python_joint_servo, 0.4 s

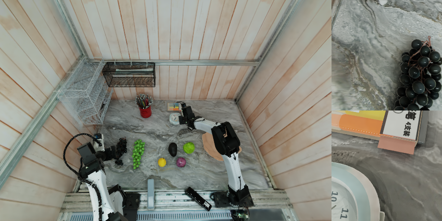R joints 24 133 92 -6 10 10, 543 -79 27, 68 13 -72, 19 -98 0, 0. L joints 34 47 34 -34 17 17, 238 404 151, 70 11 -71, 17 -99 1, 91. Camera -91 66 910, 63 -1 -78, -2 -100 0
right.servo_j([0.424, 2.315, 1.601, -0.099, 0.171, 0.182])
right.gripper.move(0.000)
left.servo_j([0.595, 0.822, 0.594, -0.599, 0.299, 0.301])
left.gripper.move(0.091)

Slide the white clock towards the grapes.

right.servo_j([0.420, 2.274, 1.576, -0.120, 0.168, 0.180])
left.gripper.move(0.092)
